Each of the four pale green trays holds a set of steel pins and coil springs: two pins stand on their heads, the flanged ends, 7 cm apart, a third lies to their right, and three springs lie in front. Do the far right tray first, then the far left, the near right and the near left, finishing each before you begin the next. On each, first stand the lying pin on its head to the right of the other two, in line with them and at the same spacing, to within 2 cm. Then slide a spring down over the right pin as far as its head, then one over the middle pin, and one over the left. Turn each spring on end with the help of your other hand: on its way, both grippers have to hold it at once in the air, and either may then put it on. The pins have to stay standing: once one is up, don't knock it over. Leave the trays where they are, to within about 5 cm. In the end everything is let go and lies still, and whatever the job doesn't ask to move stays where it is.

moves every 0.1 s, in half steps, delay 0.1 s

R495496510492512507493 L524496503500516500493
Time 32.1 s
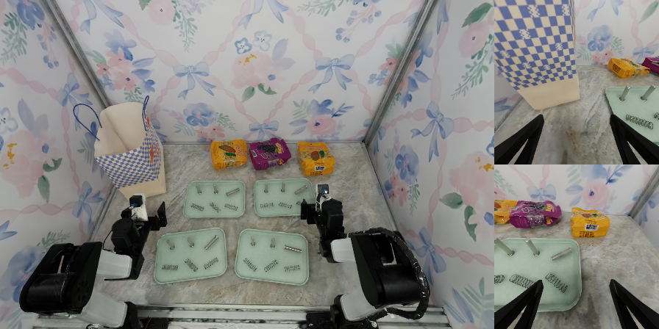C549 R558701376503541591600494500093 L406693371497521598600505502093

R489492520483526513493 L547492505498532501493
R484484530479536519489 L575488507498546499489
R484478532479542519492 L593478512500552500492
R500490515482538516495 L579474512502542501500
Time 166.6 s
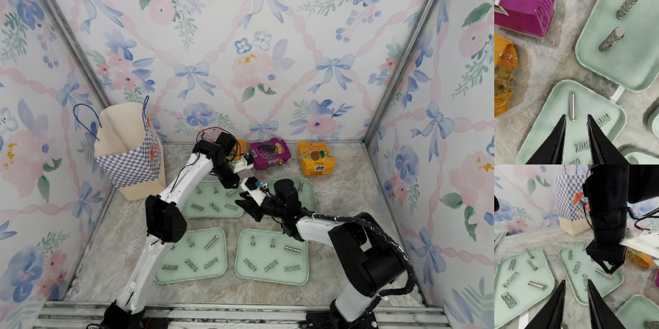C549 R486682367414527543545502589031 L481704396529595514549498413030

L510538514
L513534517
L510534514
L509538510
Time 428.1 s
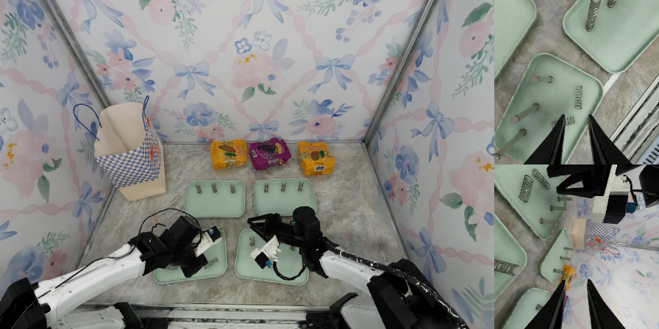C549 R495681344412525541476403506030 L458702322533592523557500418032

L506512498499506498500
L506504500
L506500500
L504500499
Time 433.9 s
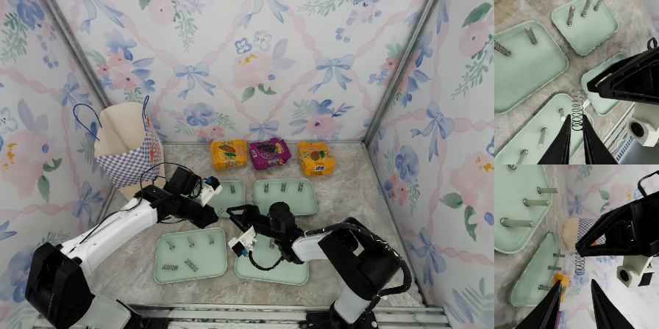C549 R478682354410514542485401502041 L468683349550584521574470440016

R471494513 L503490503
R474498512 L501494504
R476502511 L500498500
R476500509
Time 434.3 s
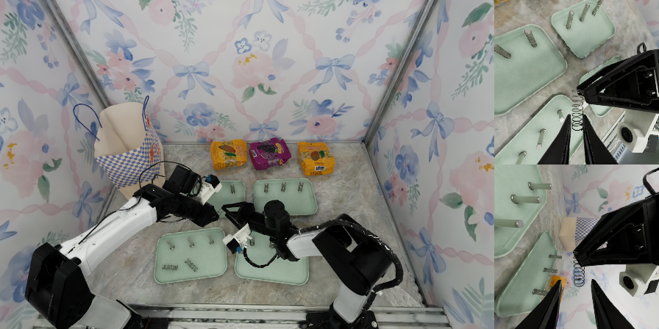C549 R475681356410512543487401501041 L469681349552583521574468441016

R475500507
R478504504
R484510503
R488514502
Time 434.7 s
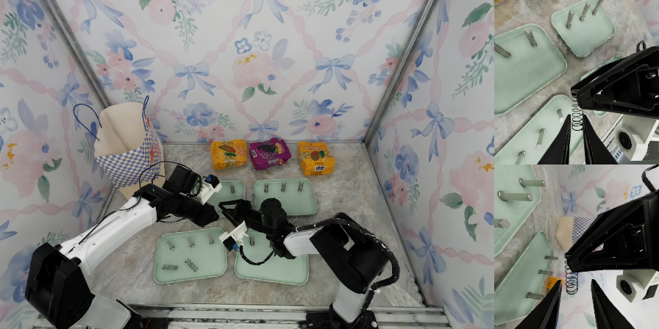C549 R472679357410510543488401500041 L469681349552583521574468441016

R492516500
R492514500
R492514500
R492514500
R491512498
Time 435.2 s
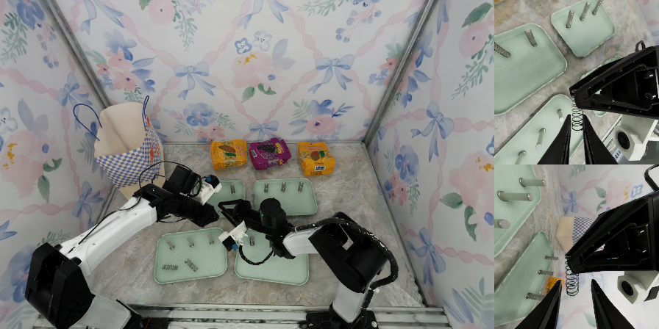C549 R472680357410511543488401500041 L469681349552583521574468441016

R495506497
R498502499
hold
hold
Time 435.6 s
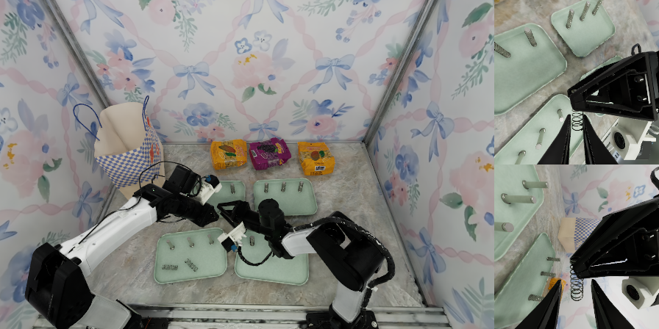C549 R471681357410512543487401501041 L469681349552583521574468441016

R501500502500500500460
R500500500500500500460
R500502500500500500480
R500502500500500500484
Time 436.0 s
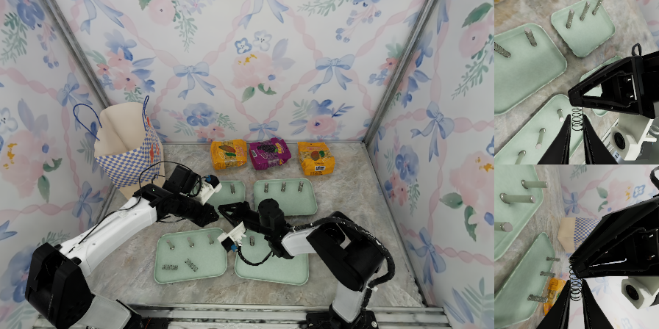C549 R471681357410512543487401501016 L469681349552583521574468441016

R500502500500500500484
R500502500500500500484
L500500500500500500517
L500500500500500500517
L500500500500500500515
hold
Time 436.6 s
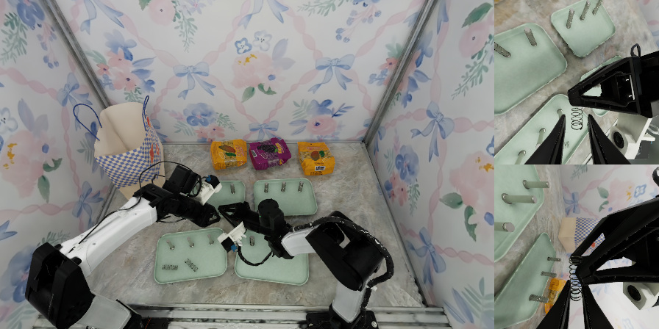C549 R471681357410512543487401501016 L469682349552583521574468441031

R500494500
R500494500
R500496500468504518490 L499490502
R500494500431508535490 L499480504
R500496500404510548490 L500472508
R500494500387512555490 L500470513
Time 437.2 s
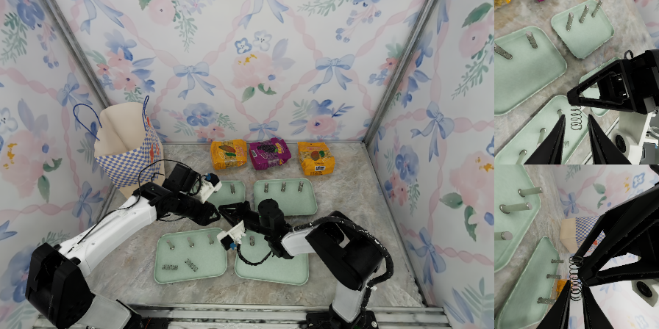C549 R471682357410512543495402519016 L469679350552583521574468441032

R500496500380512559490 L501478518
R500496500384512558490 L501486518
R500496500409510544490 L502496512
R500496500416508542490 L502500508
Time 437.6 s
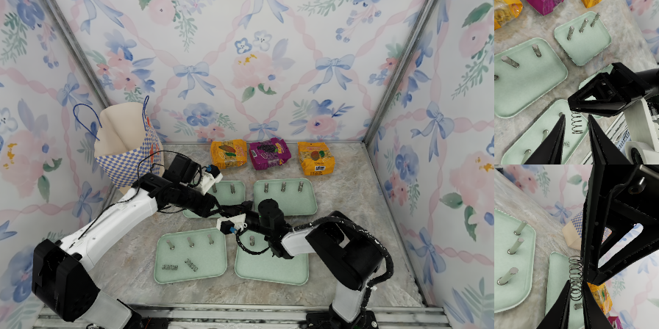C549 R471682357410512543521428566016 L470674354552582522575469441032

R500496500422508538490 L503502510
R500496500424508538490 L505502511
R500496500442506530490 L502502508
R500496500431506535490 L502504508
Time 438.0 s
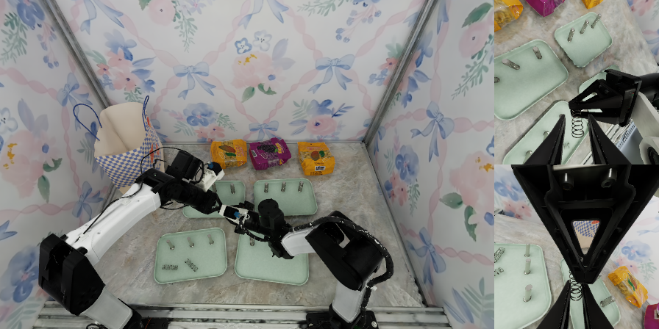C549 R471682357411513543535461585016 L471674356552583522575468442032

R500496500415508542490 L505504509
R500496500425508537490 L505506509
R500496500451506525490 L504506507
R500496500475502514490 L502506506
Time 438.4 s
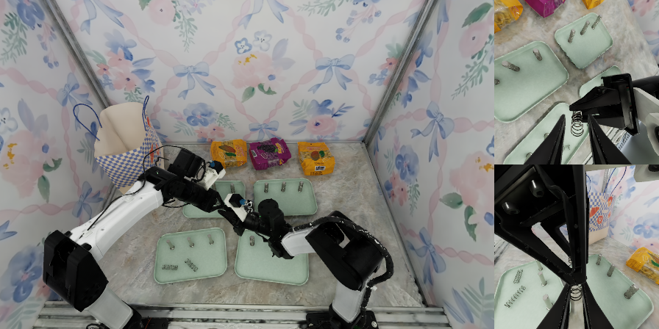C549 R471682357411513543543499590016 L472674357552583521575468442032

R500496500488500508490 L501502504
R500496500495500504490
R500496500
R500496500
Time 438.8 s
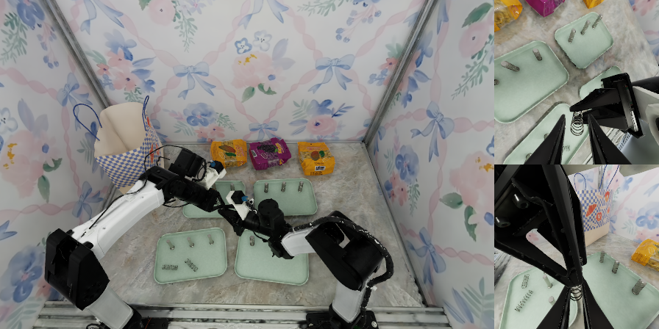C549 R471682357411513543544508589016 L472675358551583521575468442032

R500496500
R500496500
R500496500
R500496500
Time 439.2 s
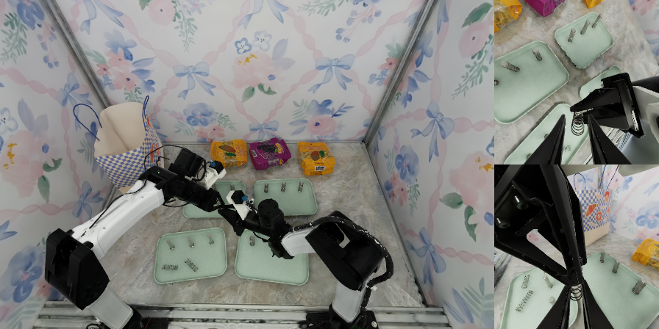C549 R471682357411513543544509589016 L472675358552583521574468441032

R500496500
R501496502
R500496500
R500496500
hold
L500500500500500500468
L500500500500500500468
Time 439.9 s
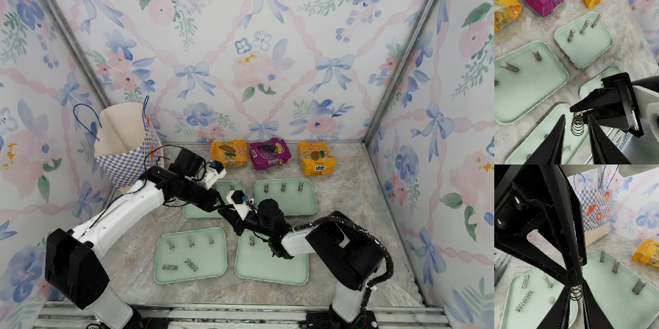C549 R471682357411513543544509589016 L472675358552583520574468441024

L500500500500500500484
L500500500500500500484
L500500500500500500484
R504496499500500500515
R506496498500500500515
R529498487500500500513
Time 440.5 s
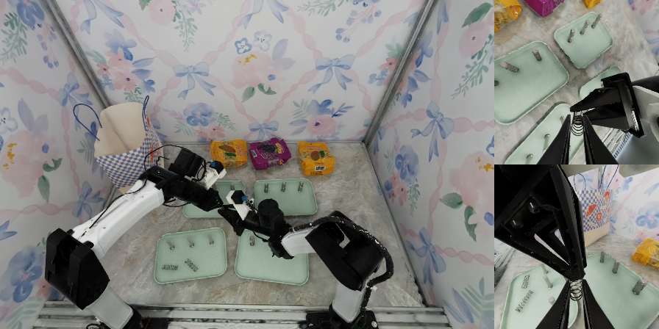C549 R471681357410512542544509590023 L472675358552583521574468441017

R555502475499500496500
R576510462499500490500 L485508492494490500490
R587514457497498484500 L469518488487480500490
R573520459496496480500 L462522484485474498490
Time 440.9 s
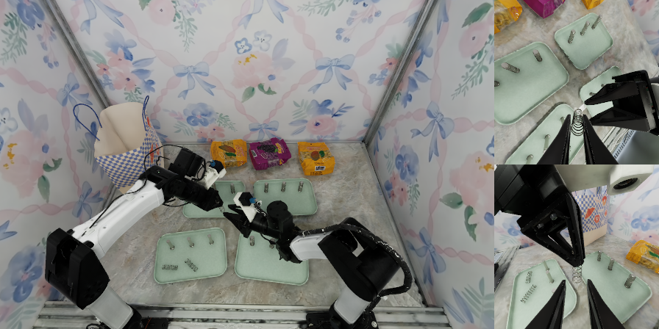C549 R478679354411512544545506589030 L472675358552583521575468442017

R561532461493494477500 L443530477483470499490
R549542462491494476500 L433526472486470496490
R547552463486494475500 L427524474488468495490
R533552469485496479500 L436532475490470495490
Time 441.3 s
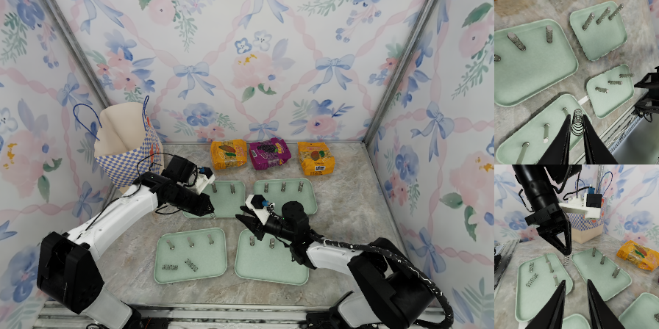C549 R488676350412516545545500589030 L462682355548586519582463457017

R520548477487496483500 L452536479490474495490
R511548482486496488500 L465540479492476494490
R508542485487496491500 L473534485494480495490
R509534487488496495500 L480520489498484494490
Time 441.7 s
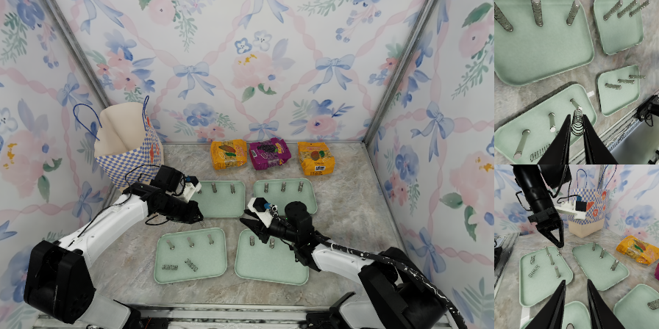C549 R490678348413521544544498590030 L454689352546587518587460470017

R509532489490498495500 L490514495498484494490
R508526491491498497500 L497512497499484496490
R502518493493498498500 L500514494497484497490
R501508498 L502516493497484497490
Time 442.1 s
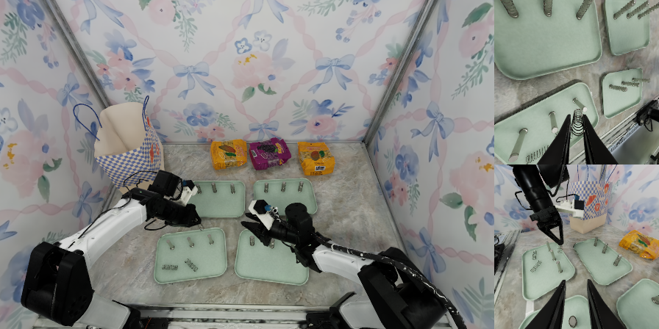C549 R491681347413525542543501590030 L452692351546587519588459477017

R500504500 L498518494496484499490
R500504500 L498518494496484499490
L498520494496484499490
L498518492496488501490
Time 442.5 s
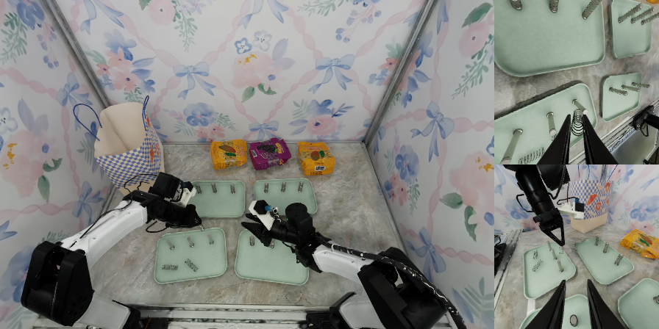C549 R491681347412525541543501590030 L452694351546586520589456484017

L500514492499492502490
L500510494501494502490
L498510494
L496510493
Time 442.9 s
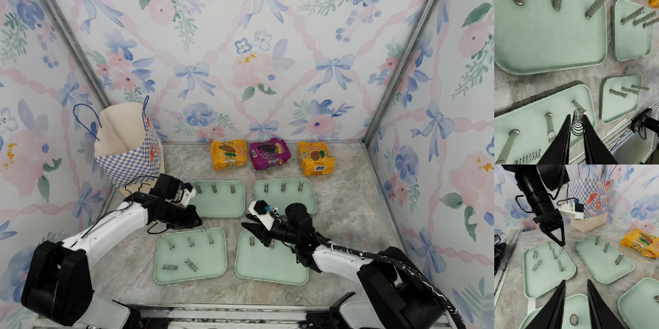C549 R491682347412525541543502590030 L452695351546586521589456488017

L496508493
L498504492
L499498496
L500494500
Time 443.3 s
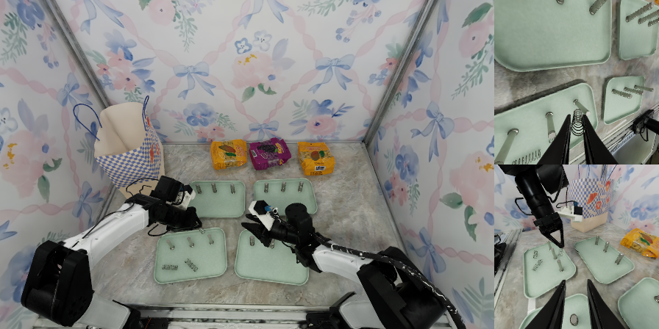C549 R491682347412525541543502590030 L452697350545587520590457489017

L500496500
L500500500
hold
hold
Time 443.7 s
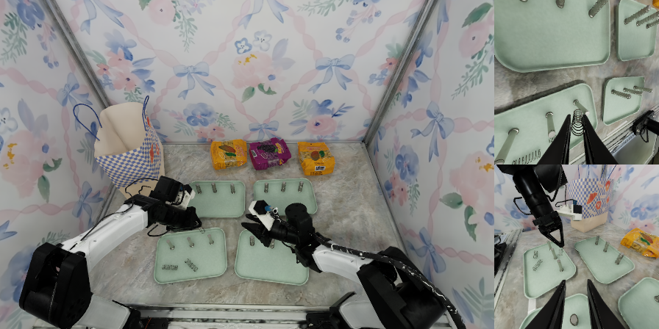C549 R491682347412525541543502590030 L452696350544587522590457489017

hold
L505500496
L510500493
L514500492
L516500491
L510498497
L510498497
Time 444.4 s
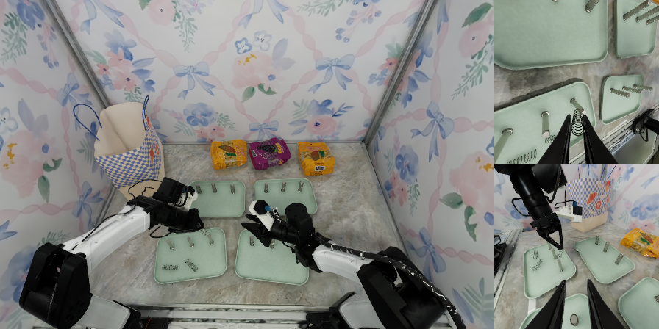C549 R491682347412525541543502590030 L454696349545587521589457488017

L510498497
L509500495
L506498498
hold
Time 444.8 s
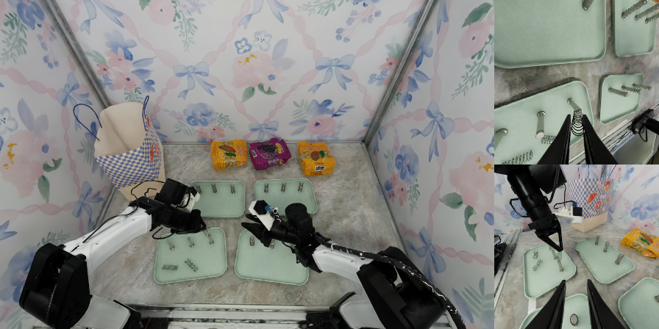C549 R491682347412525541543502590030 L456696348545587521589457488017

hold
hold
L502498499
L506498498500502500490
L507498496
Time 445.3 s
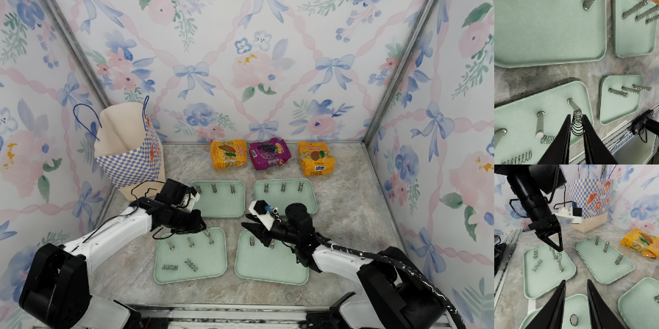C549 R491682347412525541543502590030 L456696348544587521590457489017

L507500496500504500490
L507500496
L508500493500504500490
L505500496
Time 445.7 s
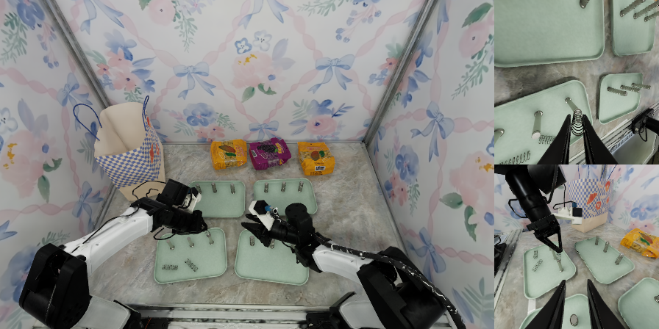C549 R491682347412525541543502590030 L457696347545587521589457488016

hold
hold
hold
L504500499507516504490
L506500498515530508490
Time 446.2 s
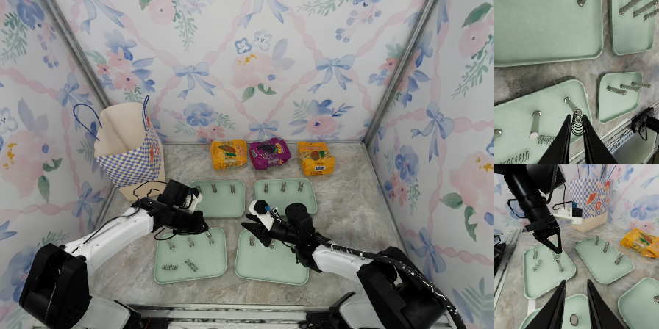C549 R491682347412525541543502590030 L458696347545587520589457487016

L508500498522542510490
L508500500525550513490
L508500500527552513490
L508500500529554514490
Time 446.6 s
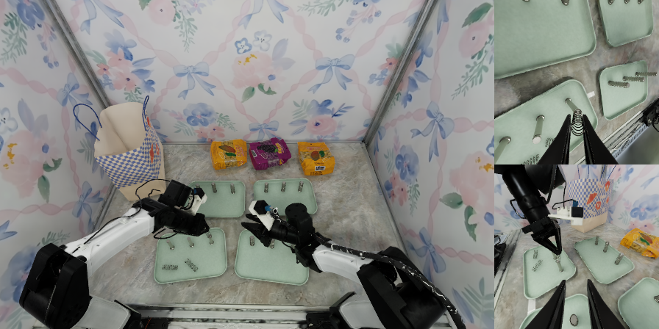C549 R491682347412525541543502590030 L459696346545587520587463467016

L508498500529554514490
L508498500529556514490
L508498498529556512490
L508498498529556512490
